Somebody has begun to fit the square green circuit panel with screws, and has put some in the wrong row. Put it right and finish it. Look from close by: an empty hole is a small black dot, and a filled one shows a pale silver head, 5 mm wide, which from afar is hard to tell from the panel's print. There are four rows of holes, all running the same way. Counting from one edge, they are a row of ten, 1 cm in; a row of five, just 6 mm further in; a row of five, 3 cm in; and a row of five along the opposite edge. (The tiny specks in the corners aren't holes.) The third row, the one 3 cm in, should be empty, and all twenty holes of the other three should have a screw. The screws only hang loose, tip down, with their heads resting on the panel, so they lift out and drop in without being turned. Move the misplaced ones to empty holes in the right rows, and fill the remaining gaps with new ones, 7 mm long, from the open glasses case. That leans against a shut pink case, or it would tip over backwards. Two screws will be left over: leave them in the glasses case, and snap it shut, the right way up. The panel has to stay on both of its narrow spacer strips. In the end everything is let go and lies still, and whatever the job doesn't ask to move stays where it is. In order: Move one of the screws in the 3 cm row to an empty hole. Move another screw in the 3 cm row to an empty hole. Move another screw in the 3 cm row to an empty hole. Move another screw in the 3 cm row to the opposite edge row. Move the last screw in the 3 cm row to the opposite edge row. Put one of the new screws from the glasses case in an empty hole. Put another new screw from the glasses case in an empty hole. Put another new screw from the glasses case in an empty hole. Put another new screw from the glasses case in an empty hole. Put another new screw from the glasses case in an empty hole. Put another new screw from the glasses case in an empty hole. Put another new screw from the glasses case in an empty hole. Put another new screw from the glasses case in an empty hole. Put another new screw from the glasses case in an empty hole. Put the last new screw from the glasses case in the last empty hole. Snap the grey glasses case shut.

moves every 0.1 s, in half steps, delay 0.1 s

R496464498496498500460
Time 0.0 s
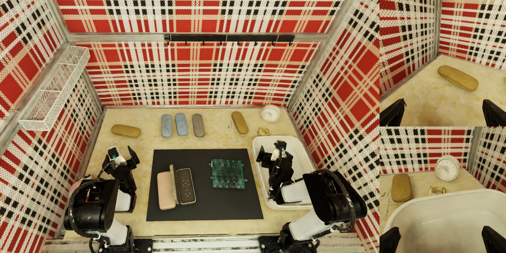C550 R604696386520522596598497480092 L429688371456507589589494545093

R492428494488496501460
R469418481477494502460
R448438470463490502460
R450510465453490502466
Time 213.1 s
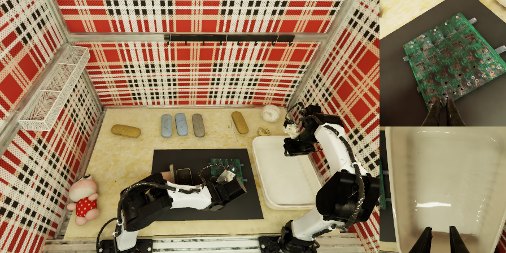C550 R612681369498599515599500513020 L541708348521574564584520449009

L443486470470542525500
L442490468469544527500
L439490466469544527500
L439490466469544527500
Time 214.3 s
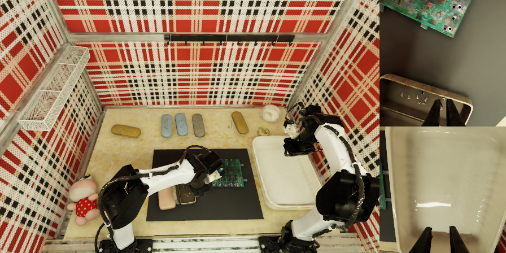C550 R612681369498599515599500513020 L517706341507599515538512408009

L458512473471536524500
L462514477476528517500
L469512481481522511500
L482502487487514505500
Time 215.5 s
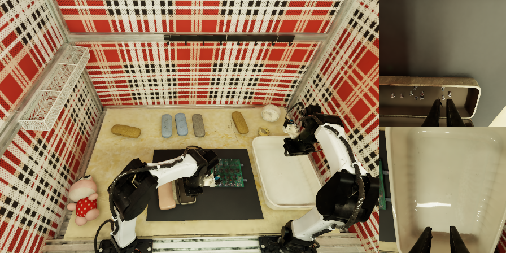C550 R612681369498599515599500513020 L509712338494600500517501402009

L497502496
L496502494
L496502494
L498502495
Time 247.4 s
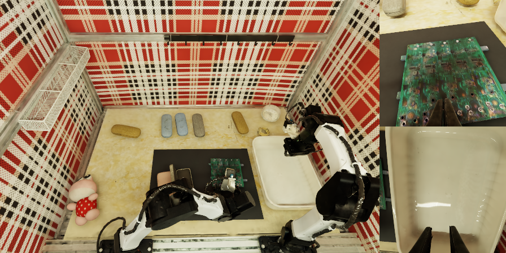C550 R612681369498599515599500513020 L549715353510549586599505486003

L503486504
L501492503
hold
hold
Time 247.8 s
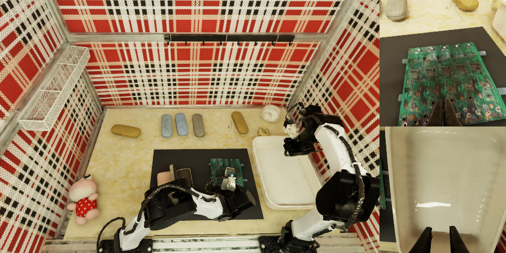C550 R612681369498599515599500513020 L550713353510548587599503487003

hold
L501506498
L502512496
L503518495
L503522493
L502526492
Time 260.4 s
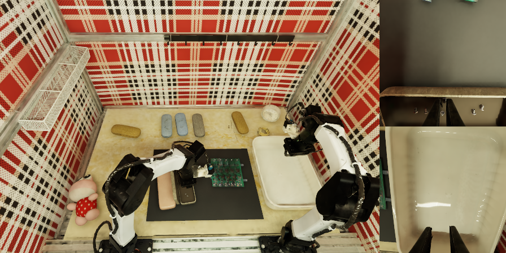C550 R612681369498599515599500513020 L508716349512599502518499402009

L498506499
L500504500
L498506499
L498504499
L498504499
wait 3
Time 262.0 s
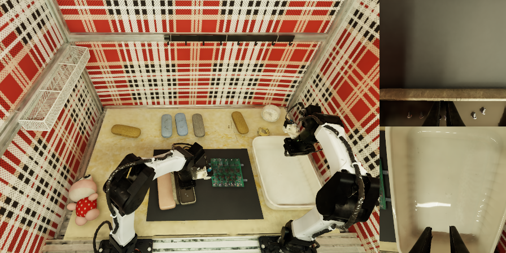C550 R612681369498599515599500513020 L507718348511599500518498402009

hold
hold
hold
L500500500501500498495
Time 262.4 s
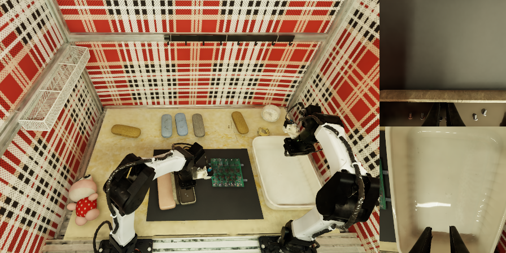C550 R612681369498599515599500513020 L507718348512599501518499402009

L500500500500500500495
hold
hold
hold
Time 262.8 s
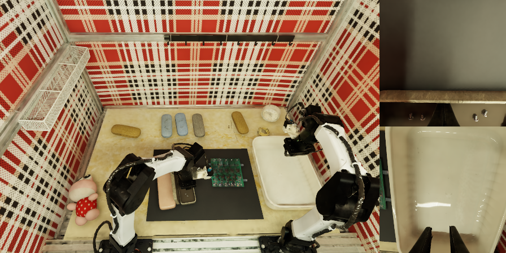C550 R612681369498599515599500513020 L507718348512599501518499402001

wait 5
L505476507507500495500
L510454511513500491500
L511438514518500486500
L513426515520500485500
L520412505524490478500
L527404495525478472500
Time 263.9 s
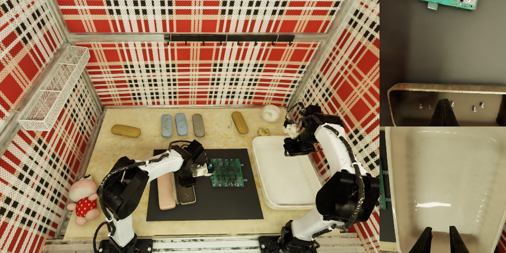C550 R612681369498599515599500513020 L508712350517598507518504402001

L535418488525470466500
L546434487527464462500
L554462489527460462500
L558474495528456460500
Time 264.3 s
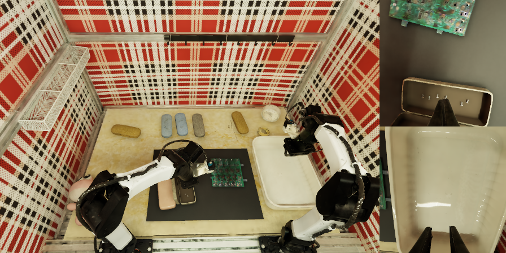C550 R612681369498599515599500513020 L513702345530593522531513406001

L564476500532454458500
L568470506533452454500
L573462511537452451500
L574458513539450448500
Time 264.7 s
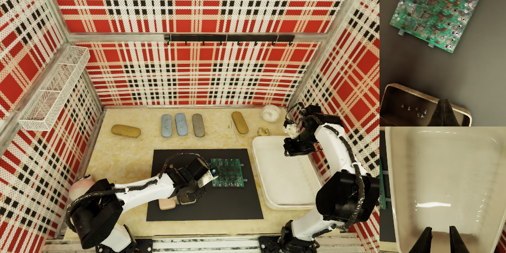C550 R612681369498599515599500513020 L520704340536586535545517412001

L572454512540450446500
L572452512538448445500
L569452513538448445500
L565460513536448444500
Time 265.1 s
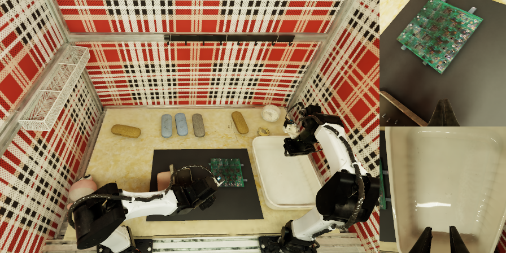C550 R612681369498599515599500513020 L530704337543572554562520424001

L557470512535448446500
L553470510535448446500
L548472510534448443500
L543474507535448441500
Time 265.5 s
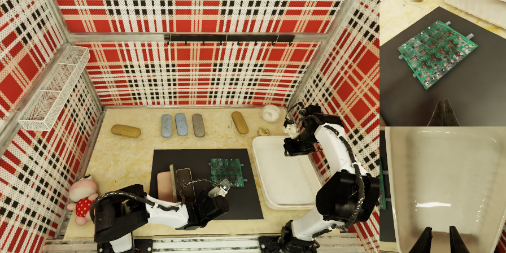C550 R612681369498599515599500513020 L541707334542554573579518441001

L535478510531454446500
L528478511525462452500
L521480517517472460500
L515486516514480467500
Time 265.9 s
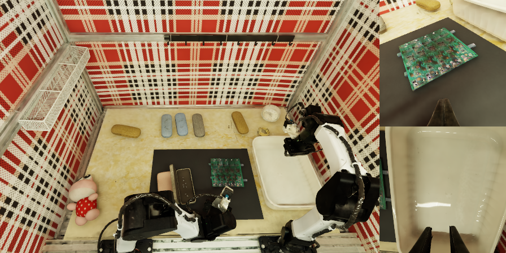C550 R612681369498599515599500513020 L545711334537540584588513455001

L510494511509486473500
L507490508508488479500
L506492505507490481500
L505494504506492483500
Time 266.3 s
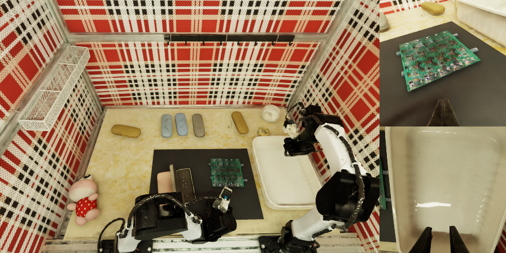C550 R612681369498599515599500513020 L545713335536537586590509458001

L504498502505494485500
L504500502504494487500
L502502501503494488500
L499504502503494490500
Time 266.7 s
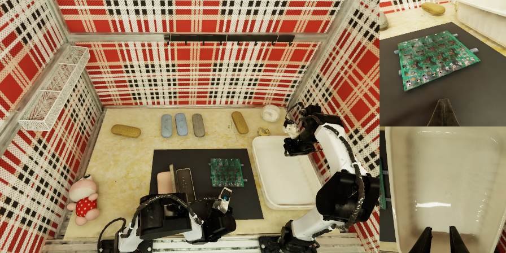C550 R612681369498599515599500513020 L546715335537535586591507459001

L499504502503494490500
L499498502503494488500
L499492502503494488500
L499490502503494490500
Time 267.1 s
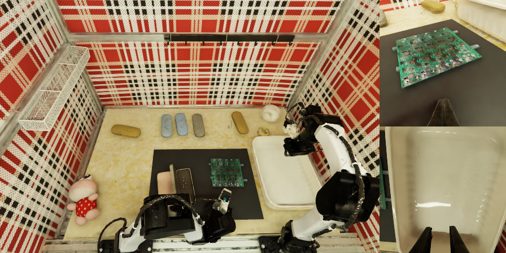C550 R612681369498599515599500513020 L546717335537535586591507459001

L499488502504494491500
L497490501504494491500
L497490501504494491500
L497492501503494493500
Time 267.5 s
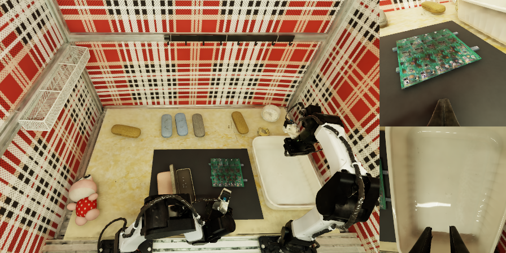C550 R612681369498599515599500513020 L546717336537534587591506459001

L498496499
hold
hold
hold
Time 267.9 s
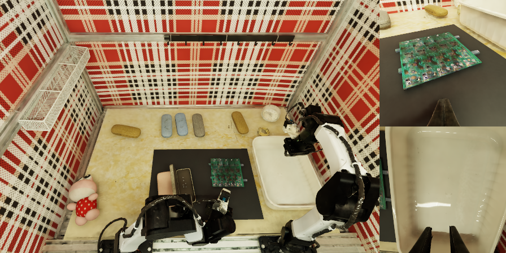C550 R612681369498599515599500513020 L546716336535532588592504461001

L500500500499502502521
L500500500499502502521
L500500500499502502512
hold
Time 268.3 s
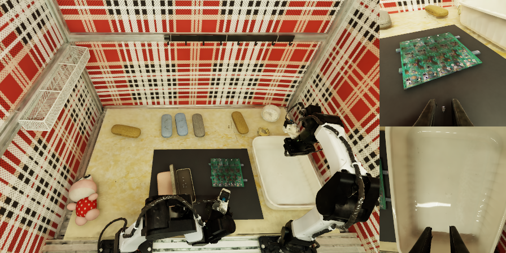C550 R612681369498599515599500513020 L546716336535532588592504462021

hold
hold
hold
hold
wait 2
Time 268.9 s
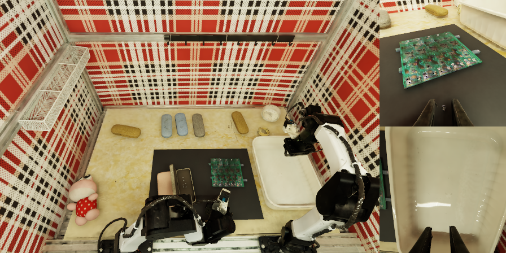C550 R612681369498599515599500513020 L546716335536532588592504461021

hold
hold
hold
hold
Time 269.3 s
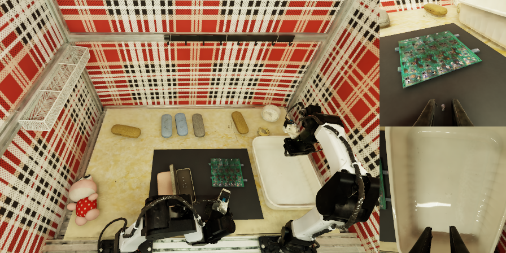C550 R612681369498599515599500513020 L546717335536533587592504461021

hold
L500468500496500500500
L500438500489500504500
L502434501477498507500
L504450500463498511500
L500488500453498519500
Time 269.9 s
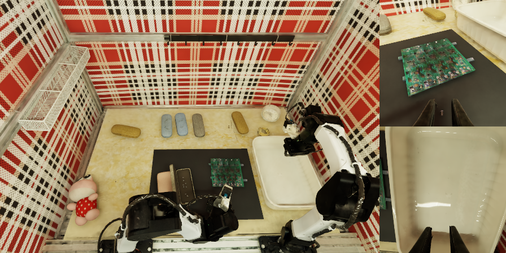C550 R612681369498599515599500513020 L547706335537537585591502460021

L486522498448498530500
L479538492444498533500
L478536490442498532500
L481526489444498528500
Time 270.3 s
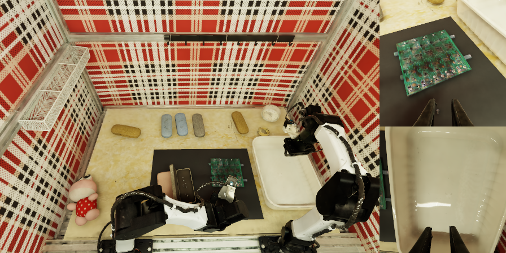C550 R612681369498599515599500513020 L549703336532558575591501460021

L481522489445498527500
L482524487444498528500
L483530485443498530500
L481538484442498532500
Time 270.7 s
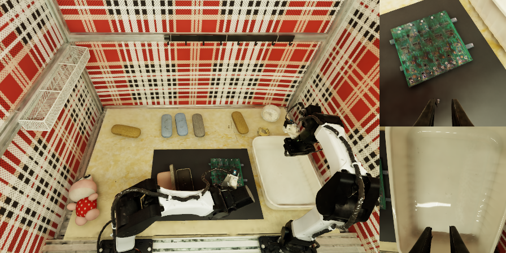C550 R612681369498599515599500513020 L549701336526577558591499459021

L478540481442500532500
L476538480440498531500
L478532481440498531500
L480528481443498530500
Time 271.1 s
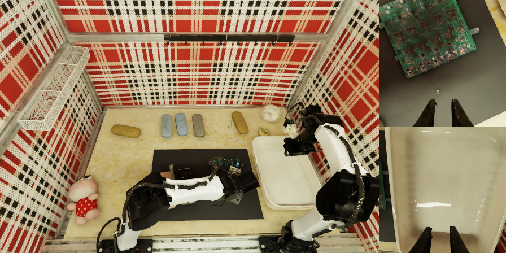C550 R612681369498599515599500513020 L549702337517592536592499460021

L477528478442500532500
L474532476442502532500
L474536476441502534500
L472548480450502529500
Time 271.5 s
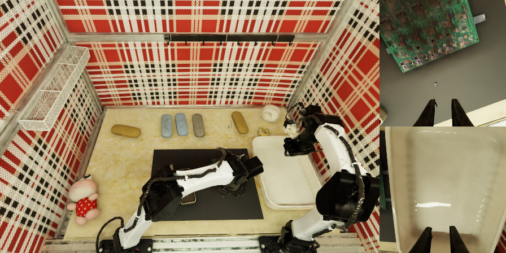C550 R612681369498599515599500513020 L551703338509599513592497461021

L470556479461502526500
L468552478472502522500
L478544485481502515500
L489536495489502510500
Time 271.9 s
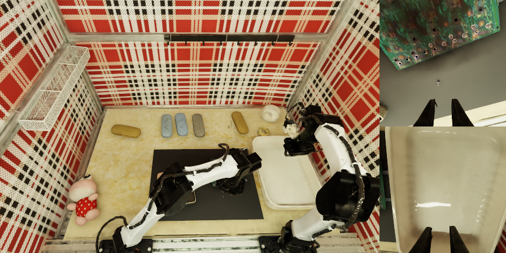C550 R612681369498599515599500513020 L549708336500600497592499461021

L492534498492500507500
L490538502494500508500
L492542503494500508500
L490548502494500508500
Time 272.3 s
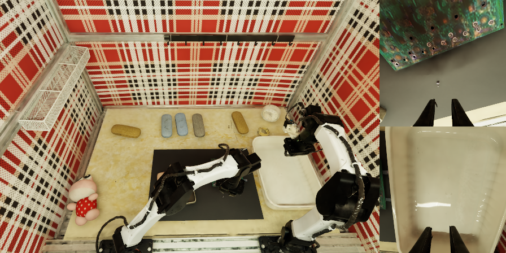C550 R612681369498599515599500513020 L549709336500600495592498460021

L490548502494500508500
L489542499494500508500
L491534500494498508500
L491532500494498508500
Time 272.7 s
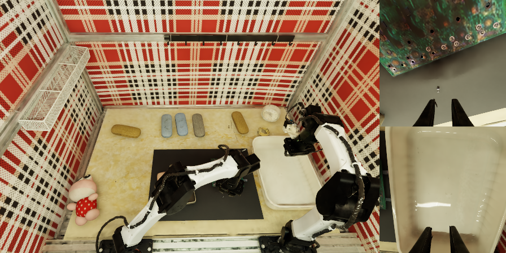C550 R612681369498599515599500513020 L549712337500600495592498460021

L489532499494498508500
L489530499494498508500
L492524498497500507500
L495514497
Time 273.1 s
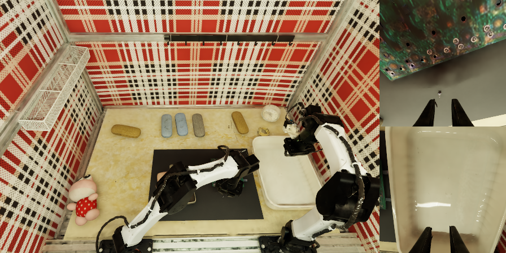C550 R612681369498599515599500513020 L548715337497600493592500461021

L496502498
L499498497
L499498497
L499498497
L499496497
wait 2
